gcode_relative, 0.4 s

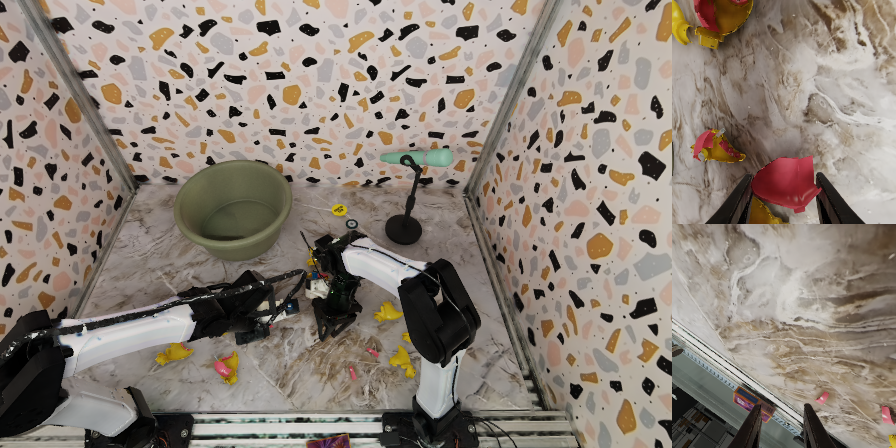R 184 -85 80, -41 24 -88, 42 -80 -42, 30. L 222 70 77, 40 -25 -88, -91 -23 -34, 44. Camera -161 -72 876, 65 -4 -76, -2 -100 3

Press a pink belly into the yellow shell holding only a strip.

T1 G91 G1 X-79.1 Y-20.4 Z-8.1 A-9.9 B-17.2 C-6.0 S29.1
T2 G91 G1 X-29.9 Y100.3 Z2.0 A15.2 B5.9 C-17.6 S0.0
